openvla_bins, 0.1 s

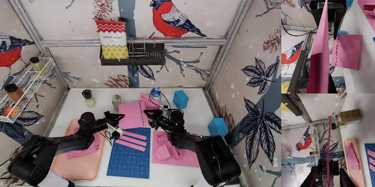R 28 116 809, -85 -33 41, 1 77 64, 41. L -100 127 801, 88 -31 35, 2 77 64, 3. Camera 875, -2 -67 -74

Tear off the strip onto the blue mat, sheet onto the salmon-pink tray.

128 128 128 128 128 128 0 128 128 128 128 128 128 0
